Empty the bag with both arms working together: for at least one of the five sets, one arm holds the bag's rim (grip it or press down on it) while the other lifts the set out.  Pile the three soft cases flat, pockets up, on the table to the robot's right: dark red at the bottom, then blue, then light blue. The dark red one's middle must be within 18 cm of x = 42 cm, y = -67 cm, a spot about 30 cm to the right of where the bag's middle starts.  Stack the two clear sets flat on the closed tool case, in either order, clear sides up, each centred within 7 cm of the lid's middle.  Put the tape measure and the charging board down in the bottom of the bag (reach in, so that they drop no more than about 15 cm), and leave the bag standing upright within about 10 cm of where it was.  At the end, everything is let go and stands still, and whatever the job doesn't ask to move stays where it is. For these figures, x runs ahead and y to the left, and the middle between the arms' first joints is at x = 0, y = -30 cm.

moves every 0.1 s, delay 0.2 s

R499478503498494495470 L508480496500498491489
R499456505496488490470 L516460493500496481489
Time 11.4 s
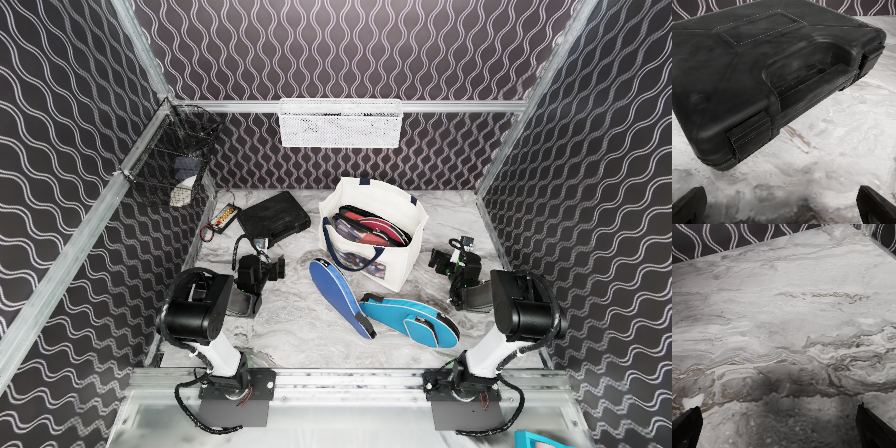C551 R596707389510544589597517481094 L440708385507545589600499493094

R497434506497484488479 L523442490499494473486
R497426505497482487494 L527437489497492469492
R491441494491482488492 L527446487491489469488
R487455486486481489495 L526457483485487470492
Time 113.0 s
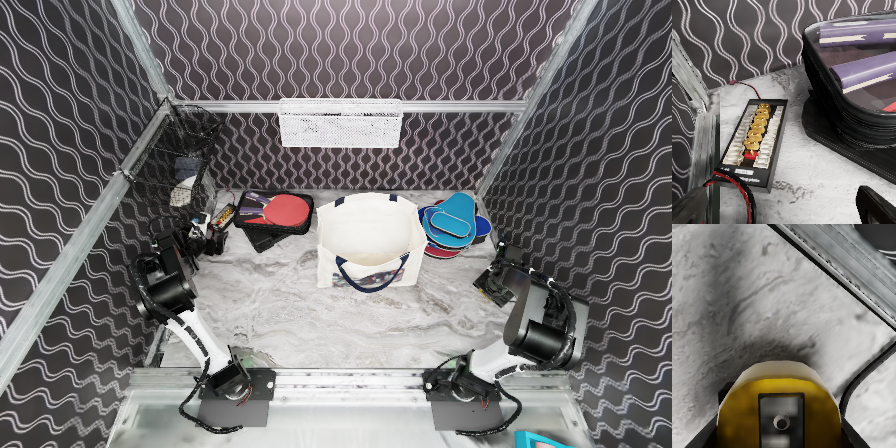C551 R627717355530593523562500421058 L389698408520537591596514474093

R502496507502500498490 L490521531491501499500
R501497505 L492521530492503500500
R501497504 L499521519493503500500
R502497503 L505520508493503499500
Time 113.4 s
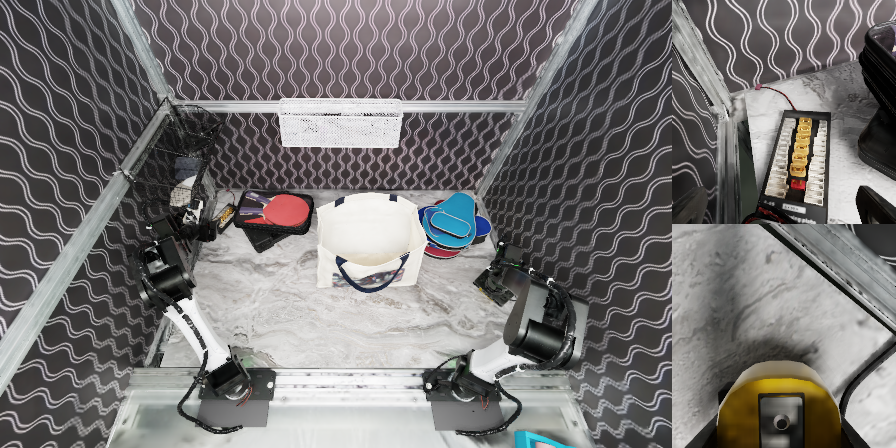C551 R627717356531592524562500421058 L380698421517540590596514476093

R502497502 L508520499494502499500
R502497502 L507517499495502499500
R502497503 L507514500496502500500
R501498502 L506513500497502500500
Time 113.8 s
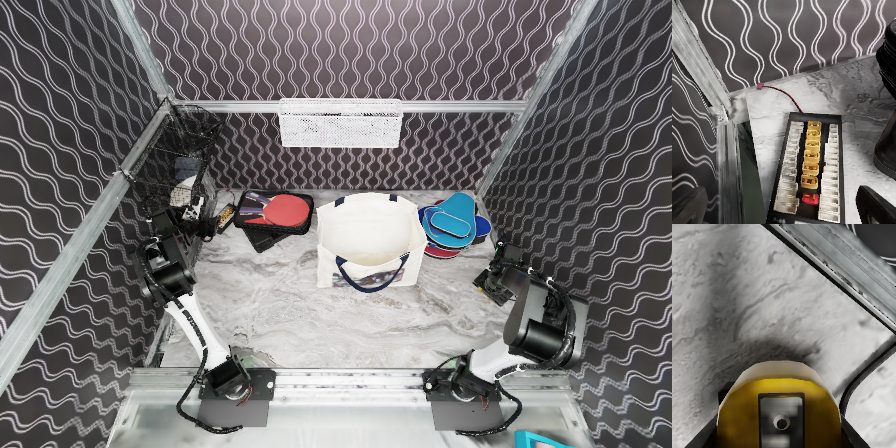C551 R627717357531592524562500421058 L378700424518542589596512474093

L506512500
L503508500
L501504500
hold
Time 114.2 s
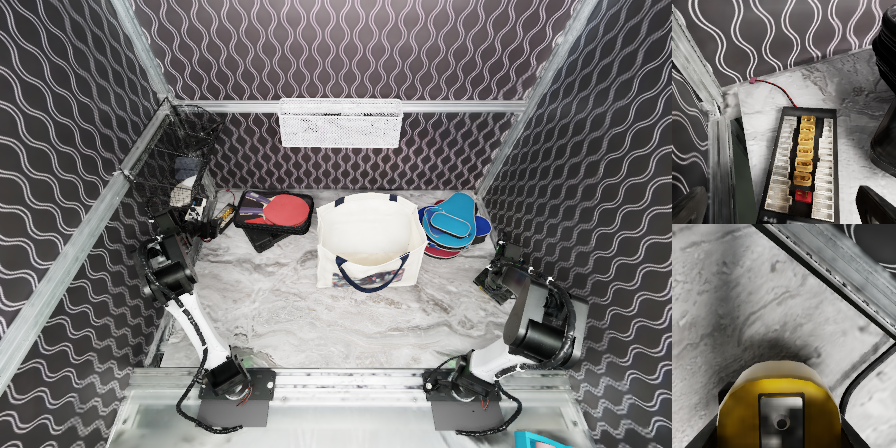C551 R627716357532592525562500421058 L380703424520544587595512472093

hold
hold
R491489501 L500507504493499501500
R483477502 L501514508487499501500
R473463504 L503522511483499501500
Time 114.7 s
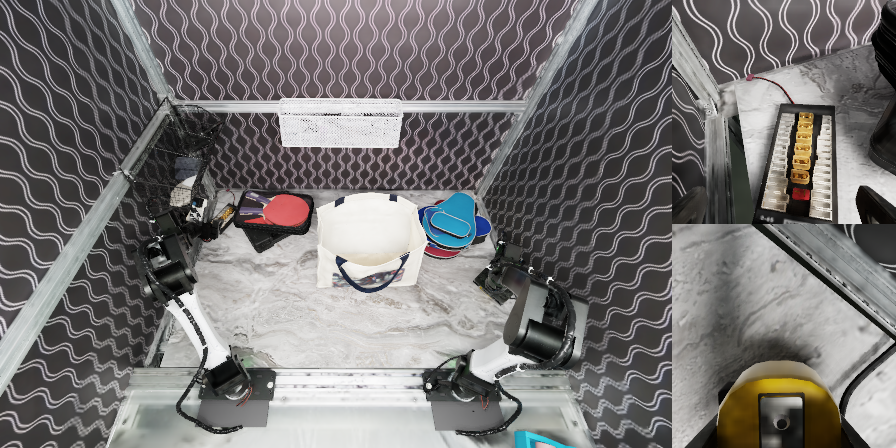C551 R627716357532592525562500421058 L380703424520545587595511472093

R469452504 L505529508480500500500
R468444503503492498490 L505534502482499499500
R468442500503484496490 L504534499485499499500
R468441498503475493490 L504530497489499499500
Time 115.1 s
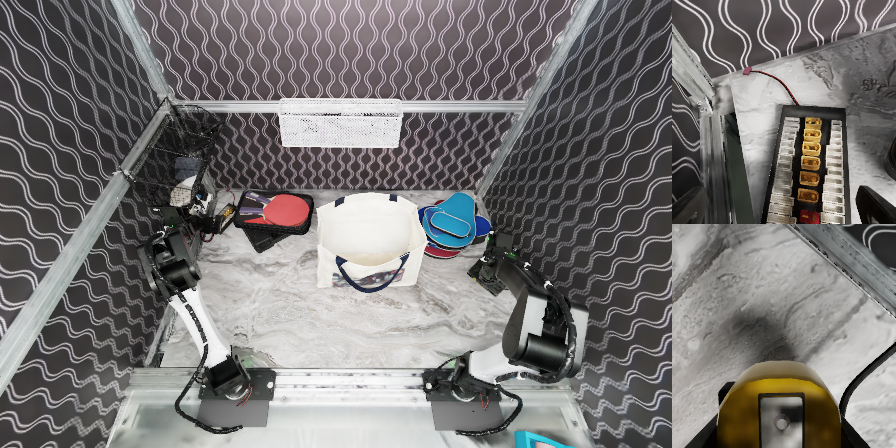C551 R619705362531591528565501424058 L380706430519555581595511470093

R467439500504468490490 L503523499494499499500
R466438501504463488490 L503517501497499500500
R464438502504461487490 L502513503
R462439503504459486490 L501508503
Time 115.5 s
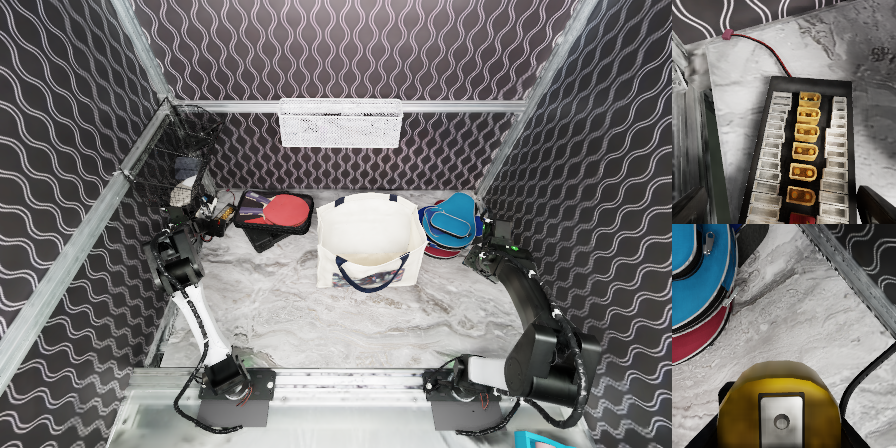C551 R609686365530585543580502440058 L382715430519564575595507470093

R459440503504458486490 L500504503
R457442502504458485490 L499502502
R455442502504458484490 L499502502
R452443503504458484490 L500502502500500500460
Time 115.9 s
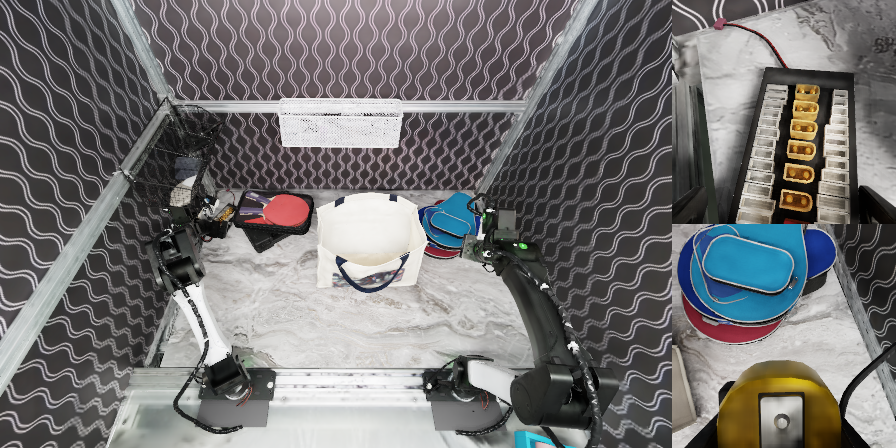C551 R598666368521578558596493474058 L382717430519565574595506470093

R450444504504458484490 L500502501500500499460
R447450506502459483490 L500501500500500499460
R444459507501459483490 L500501498500500499460
R441470508498459482490 L501501498499500499460
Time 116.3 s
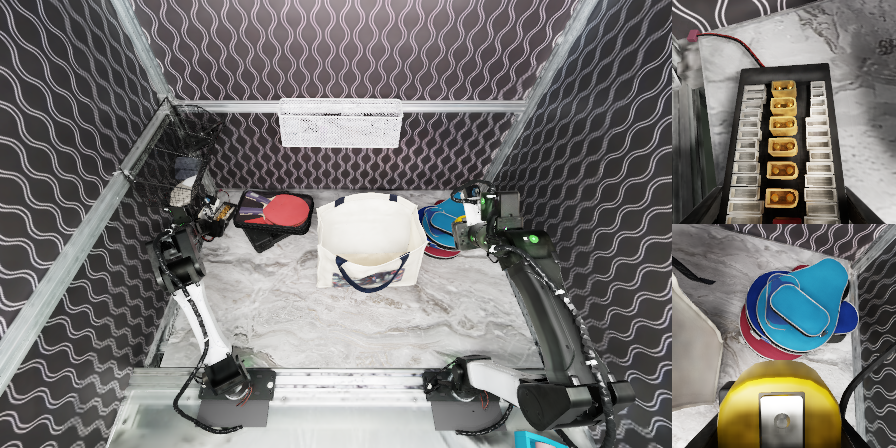C551 R583646371507571570597478512058 L382718431518564575595508470068

R440476507497459481490 L500501498500500499460
R438487507495460480490 L501501498
R437497506493461479490 L501501499
R441516505489463478490 L502501499
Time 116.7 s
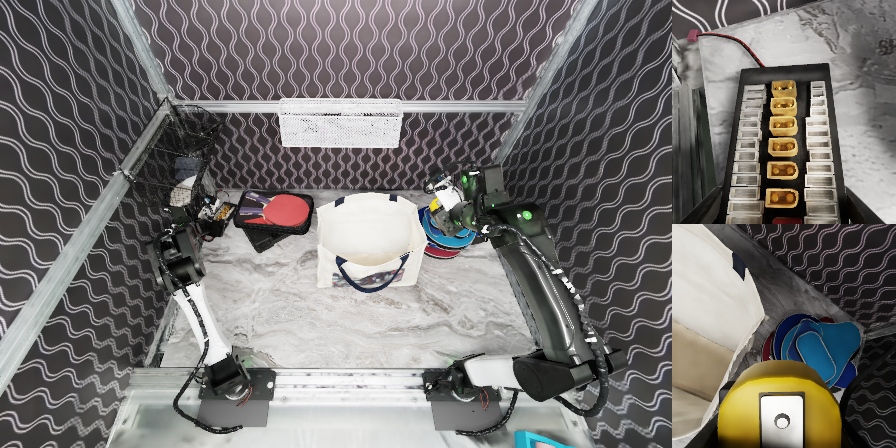C551 R564634376492570570579462548058 L382718431518564575595508470068

R446529504487465476490 L502501499
R457547503483468474490 L501501499
R465556501482471472490 L501501499
R479564500480474472490 L501501499
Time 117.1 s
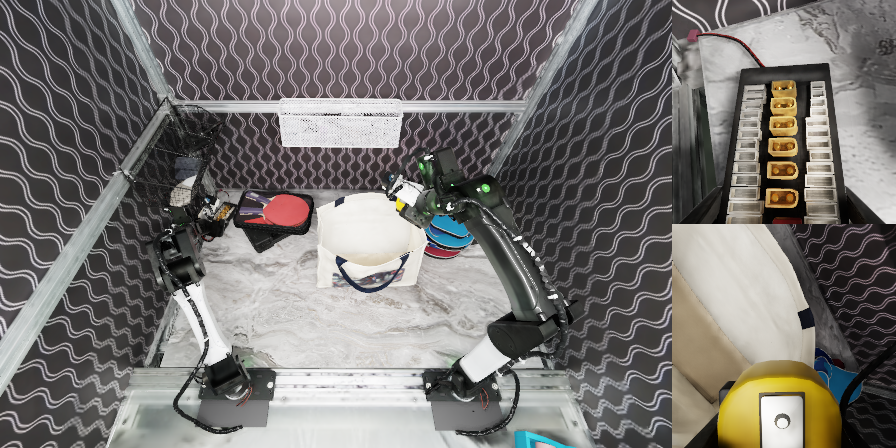C551 R544637380484579559548454575058 L382718431518564575595508470068

R489568500479476471490 L502502499
R502570499477478472490 L502501499
R509570498477480473490 L502501499
R516569494477483476490 L501502498
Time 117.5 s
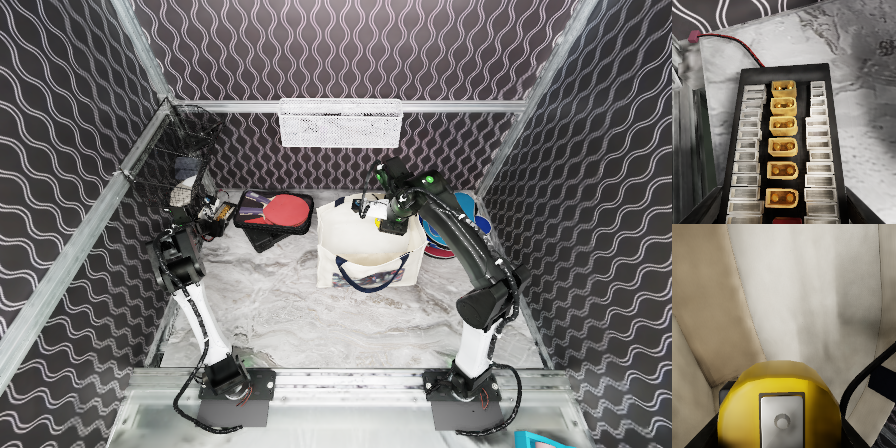C551 R535659383496592538515463592058 L382718431518564575595508470068

R520568492477485478490 L501501498
R519563490481489484490 L501502498
R515560491485492489490 L502502498
R512554493489495494490 L502502498
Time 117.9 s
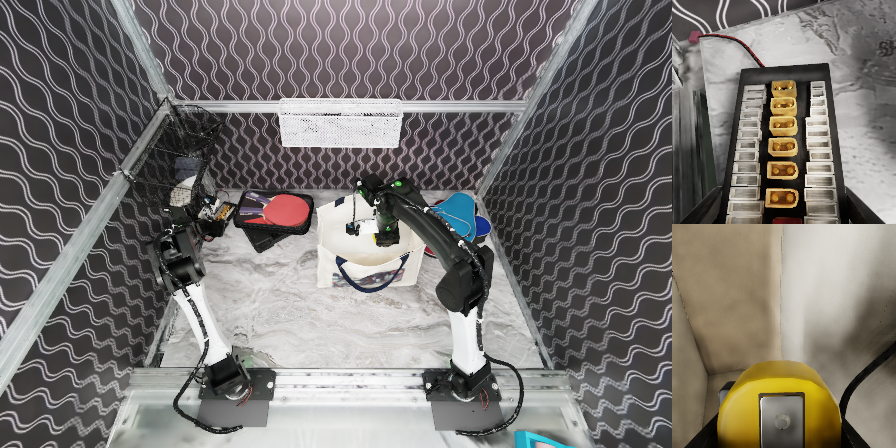C551 R537680383514597520494481598058 L382717431518563575595508470068

R509550496492496497490 L502501498
R507550498493497498490 L501501498
R506551497492498498490 L501502498
R505537496493498499490 L501502498
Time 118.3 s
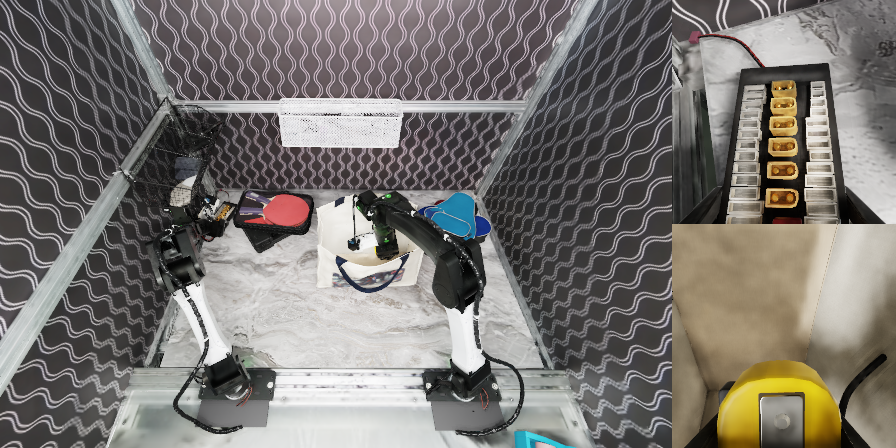C551 R540696382520597512489490599058 L382717431518563575595508470068

R504523495494498499490 L502501499
R504510493495498500490 L501501498
R504506492495498500490 L501502498
R505506490494498499490 L501502498
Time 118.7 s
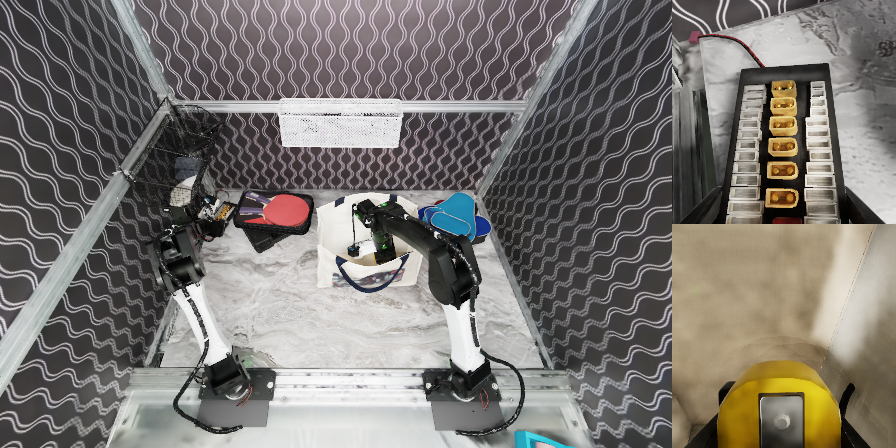C551 R540706384521597510489492599058 L382717431518563575595508470068

R506506488493498499490 L501501499
R506505488494499499490 L501501498
R505504489494499499490 L501501498
R503502492496500499490 L501501499
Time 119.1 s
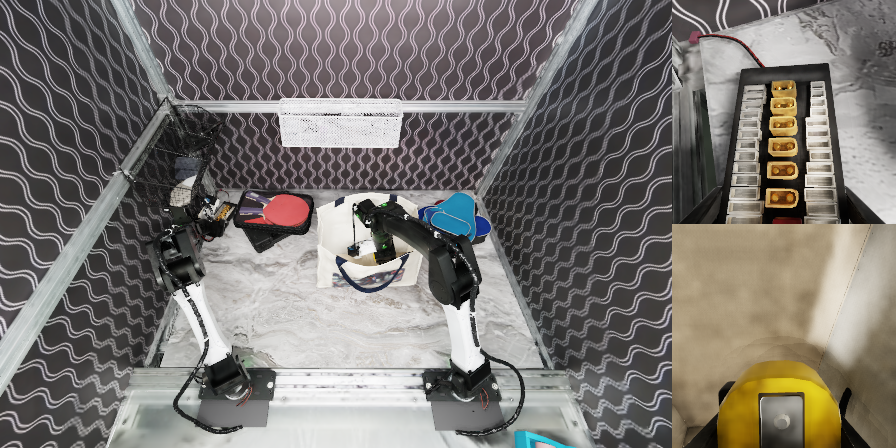C551 R540707384521597510488492599058 L382717431518563575595508470068

R501500495 L501502498
R500499498
hold
hold
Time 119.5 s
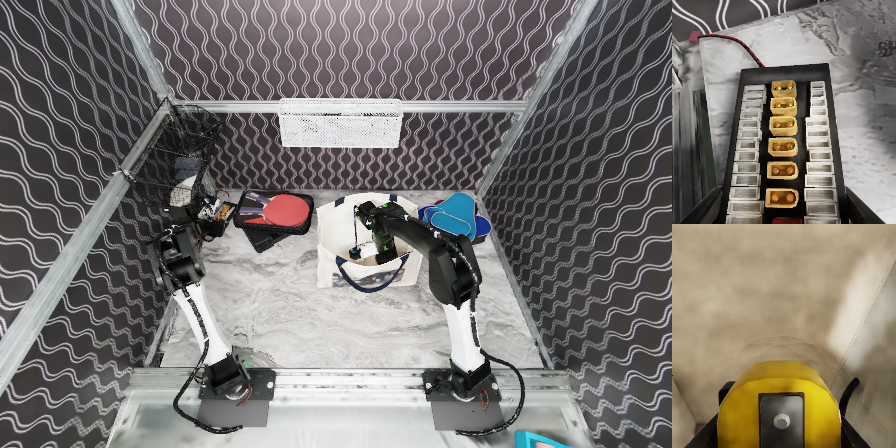C551 R542708382522597507488496599058 L382717431518563575595508470068

hold
hold
hold
R499500501501500500518 L497492488501498499490
R499500501501500500518 L493483477503497499490
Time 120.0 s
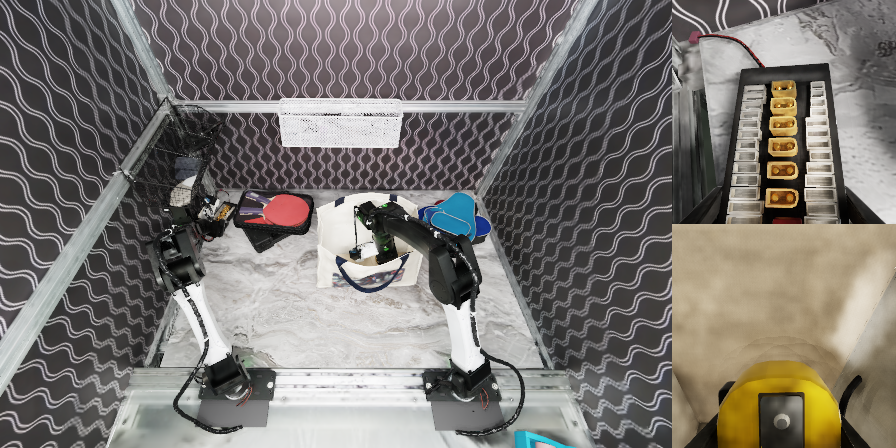C551 R542708381522597506488497599058 L382717431519563575595508470068

R500500501501500500516 L491475467507493498490
R500500502 L484466466512489499490
R499483501502500501500 L480459468519484500490
R497466501503500501500 L478452472525482502490
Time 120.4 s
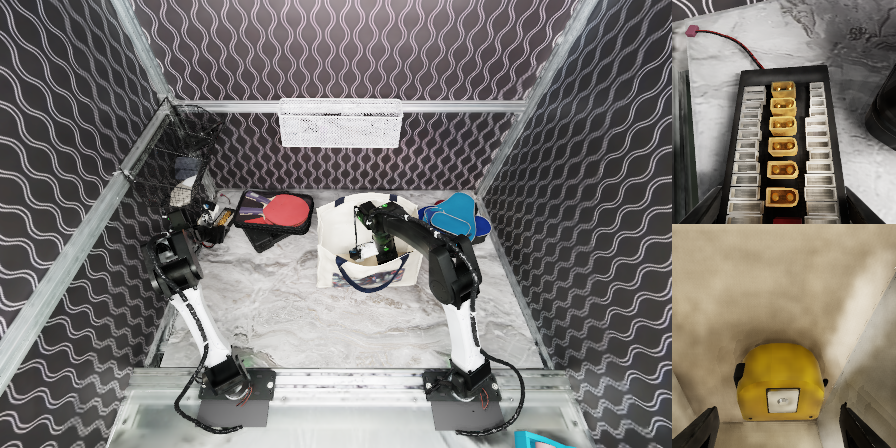C551 R542708381522597506488497599074 L385717421521563574596502472068

R496449501505500502500 L478445478530480503490
R497439500506500503500 L477440483533478505490
R498435496506501504500 L476435487535477506490
R498433493506502505500 L475431487537476507490
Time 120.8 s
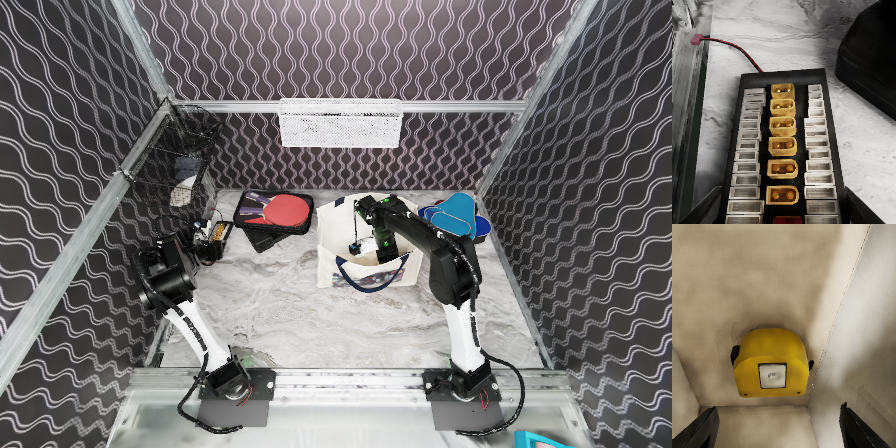C551 R541700383521597508488494599074 L386716404513556582599495487068

R499430494508507512500 L479425487537478508490
R500428494510512519500 L483418485538479508490
R505426494511517526500 L499407486535489509490
R509424496512519531500 L512396489533498511490
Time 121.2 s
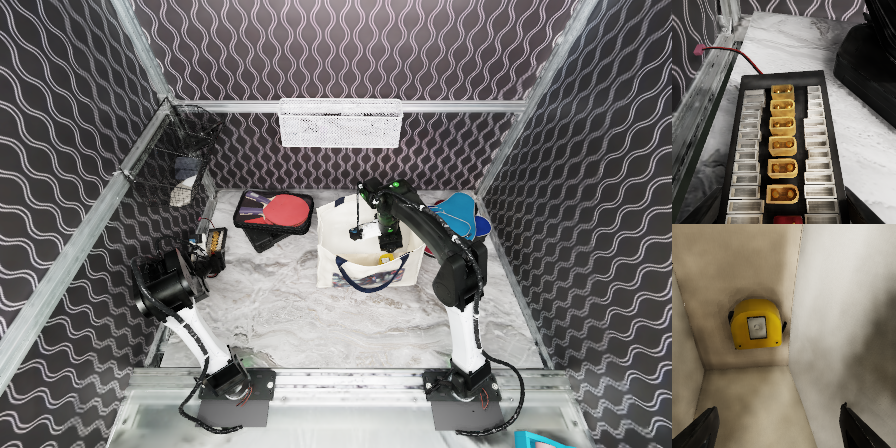C551 R539682384514598516491485598074 L388714392500543590599489505068

R516426495511521533500 L527390494530508512490
R517429494510522533500 L539395496526516513490
R523437491508524533500 L552411496520522511490
R529444489507525532500 L559429493513525509490
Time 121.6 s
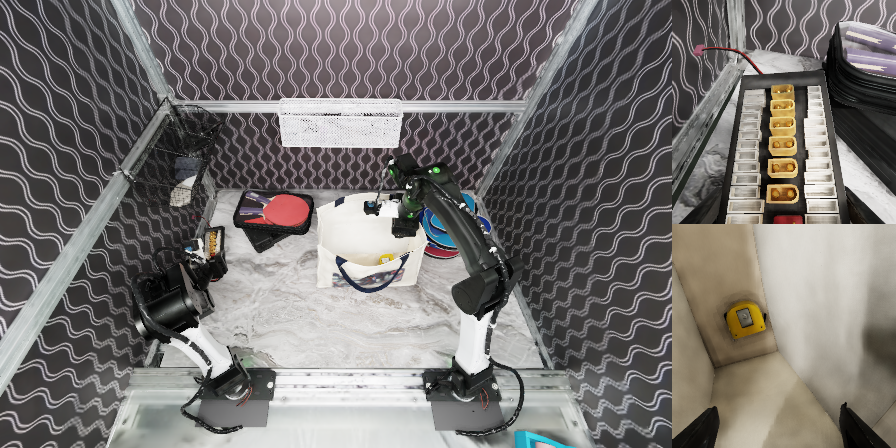C551 R545660384492596527516475595074 L396698384499529596599486505068

R539458484504528529500 L562439493510527508490
R545470482502530527500 L563443493508527509490
R548482480501531525500 L563442497509527509490
R549488482502531524500 L562436502510526510490
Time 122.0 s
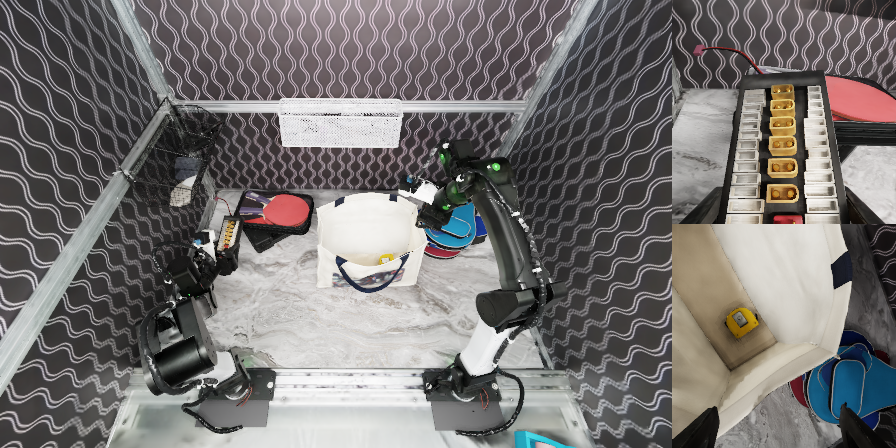C551 R560645380477590536550479584074 L416682380524523594597487478068

R551492485504529524500 L558428508512524510490
R552493488507528524500 L557425509513522510490
R531492497508518518500 L556424509512520509490
R508491504508507512500 L556425509512519508490
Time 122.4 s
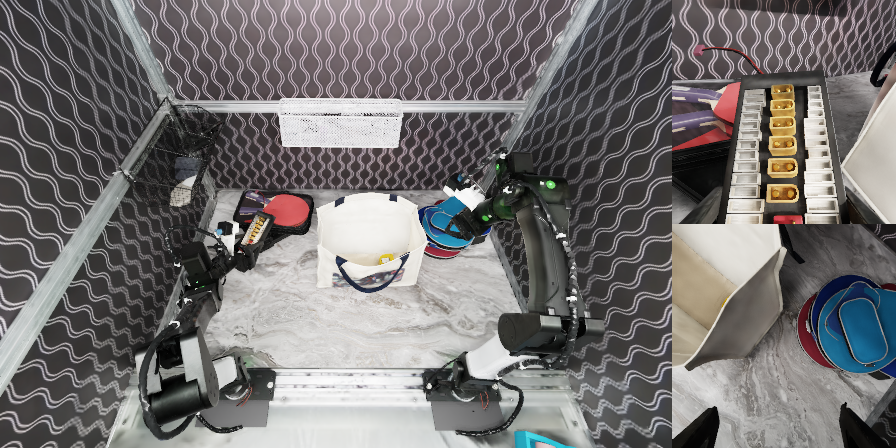C551 R581645371473587542580495560074 L439672379551526582586486451068

R491488509508499507500 L555425509512517508490
R491490508507498504500 L555426510512515508490
R493492507506498503500 L556432510510513508490
R494492507506499502500 L556436511508511508490
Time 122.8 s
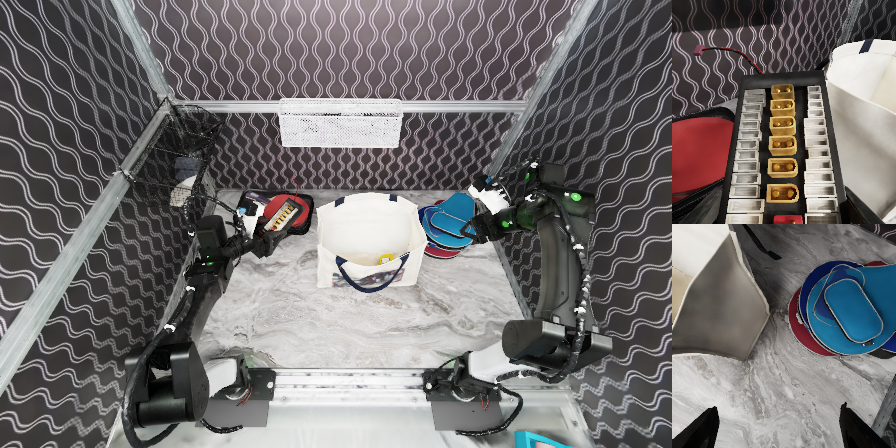C551 R588644370470583548587503549074 L460657379569528566571487431068

R495493505505499502500 L557441510507509509490
R497495503503499501500 L558443509507508509490
R499496501 L560453507505508512490
L561460506504507514490
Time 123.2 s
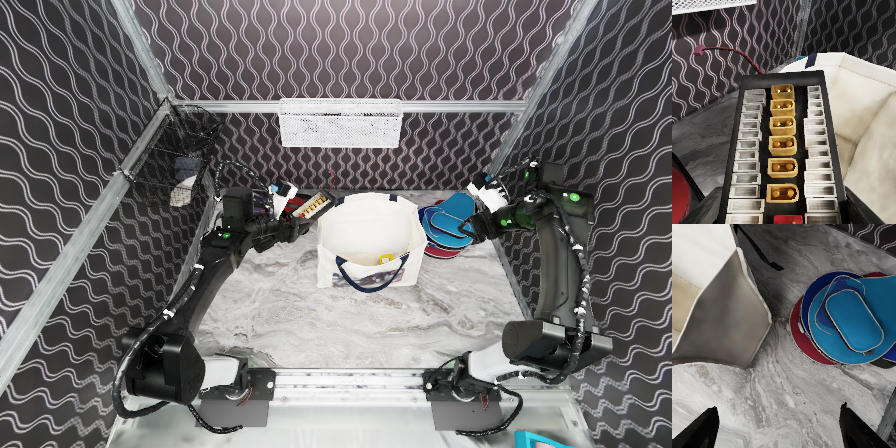C551 R586643371468580550587503550074 L481645379579536550557486419068

L558479506502507520490
L555495505500507524490
L540518506498507529490
L528534507498507533490
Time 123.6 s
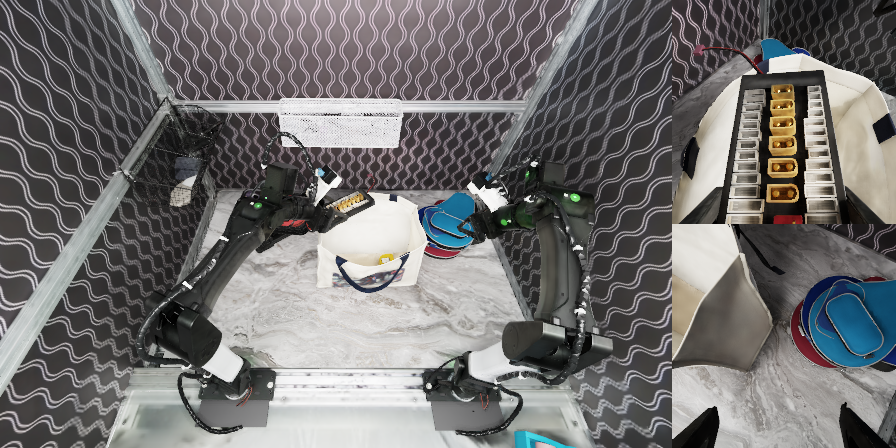C551 R586643372467580551586503550074 L504641378579552533546486412068

L508547506497508535490
L495552506497510536490
L484554506497511534490
L479555505497512532490
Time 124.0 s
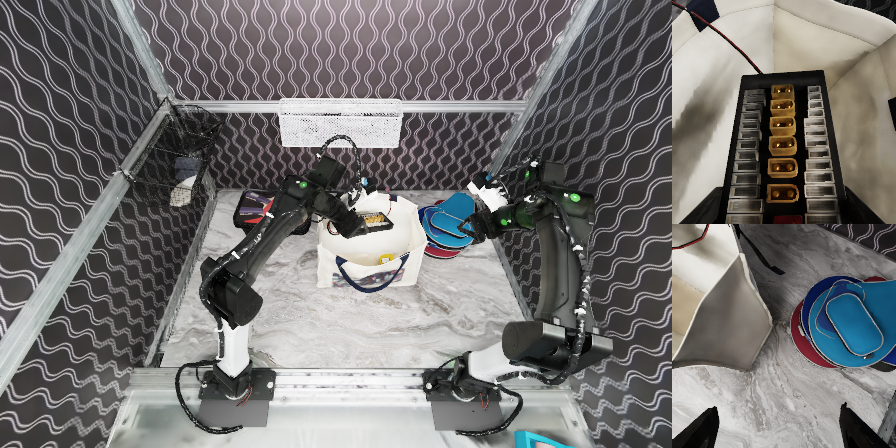C551 R586643372467580551586503550074 L516657376560579514539486409068

L482549506500510526490
L488542507503509521490
L496535510506507516490
L500534514508506513490
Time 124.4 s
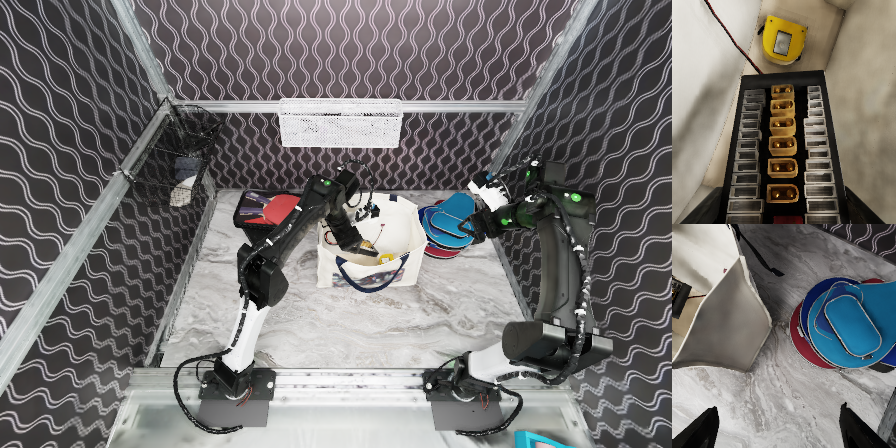C551 R586642372468579551586503550074 L510679374531595494536483408068

L502538516507505512490
L503541519507504512490
L505526521509503507490
L506510522511503503490
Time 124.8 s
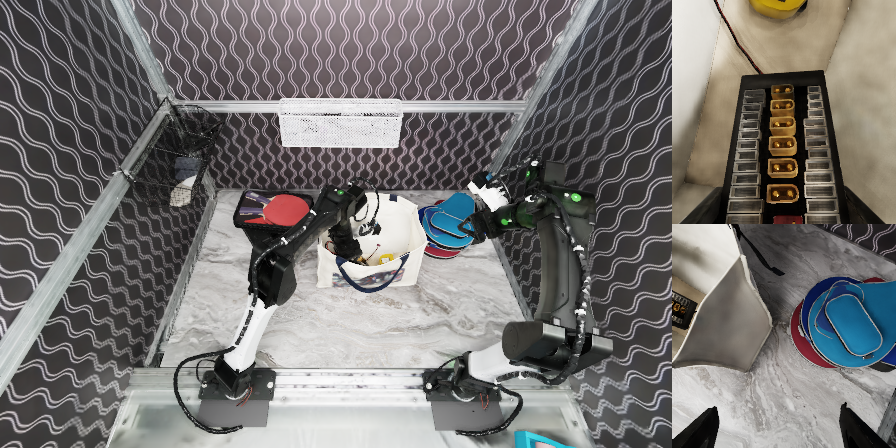C551 R586642371468580551586503550074 L507692371514598487533483407068

L506497522512502499490
L506496523512502498490
L507496523512502498490
L506496523512502499490
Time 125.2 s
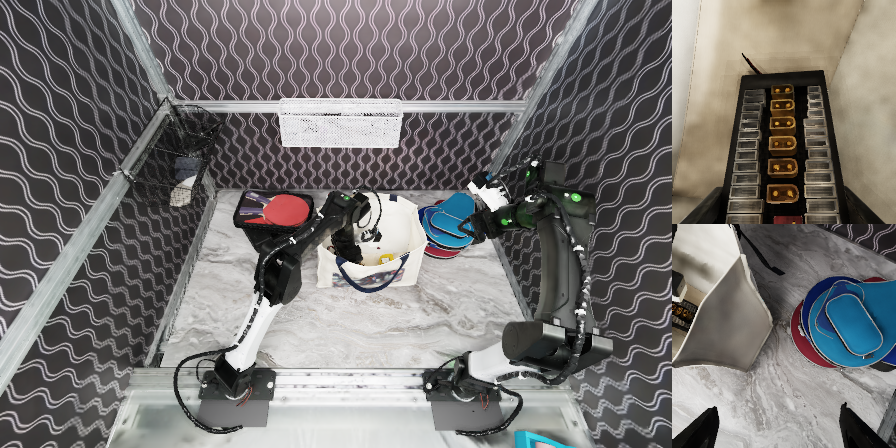C551 R586642371467580551586503550074 L507698371509598485533483407068

L506496522512502499490
L506496521511501498490
L506498517508500498490
L505498509505500498490
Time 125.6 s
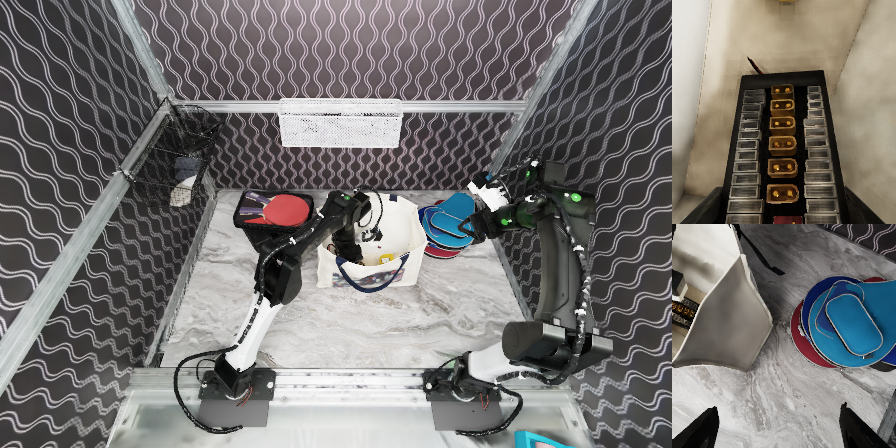C551 R586642371467580551586503550074 L508697373508599490531488406068

L504498503
L502498498
L502498497
L502498497
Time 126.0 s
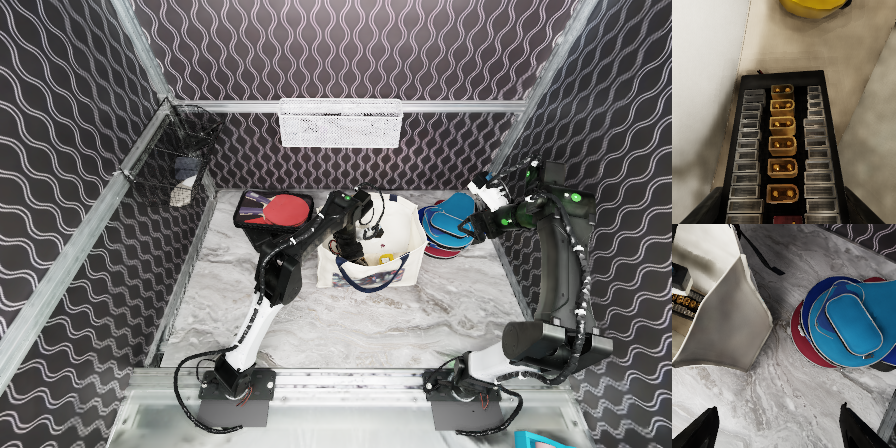C551 R586642371467580551586503550074 L508697377508600497531495405068

L502498497
L502498497
L502498497
L501498498
L500498499
hold
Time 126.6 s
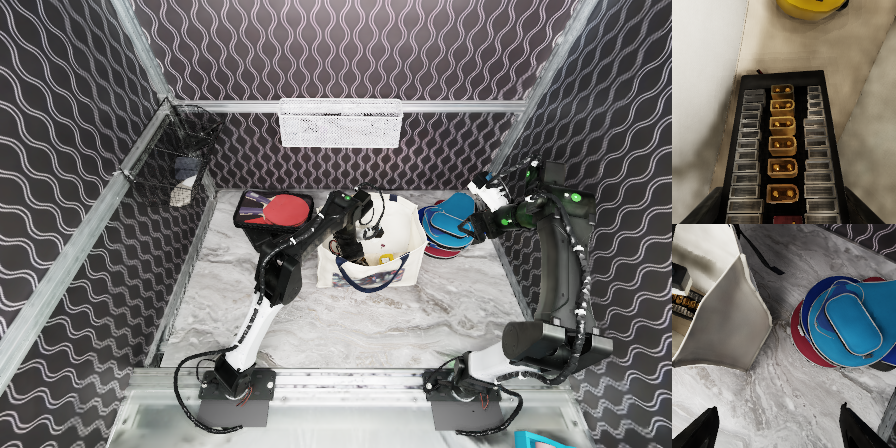C551 R586642371468580551586503550074 L509697377509600496531494405068

hold
hold
hold
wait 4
L500500499500500500517
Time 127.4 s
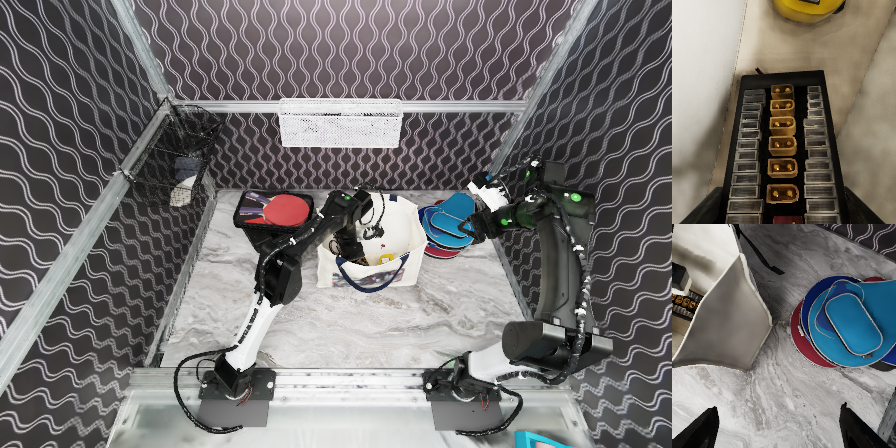C551 R586642371468580551586503550074 L509697377510599496531493405068

L500500499500500500517
L499500499499500500516
hold
hold
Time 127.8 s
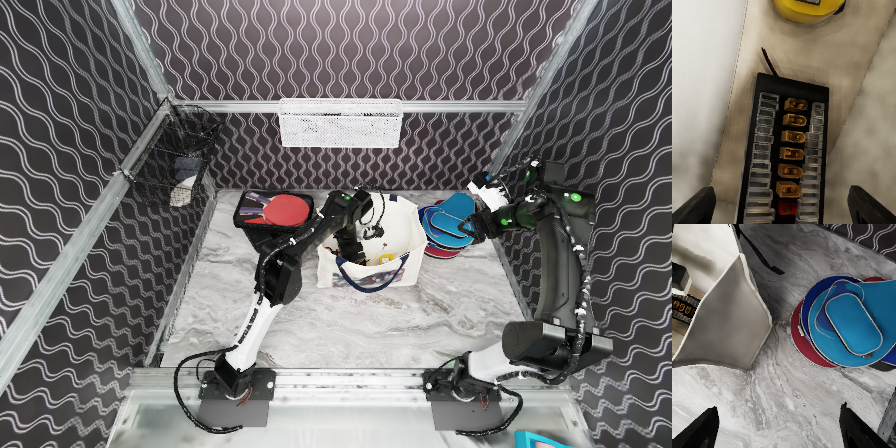C551 R586642371468580551586503550074 L509697377510599496531493405083

hold
L499485500501500496500
L500469500502500492500
L499453501504499488500
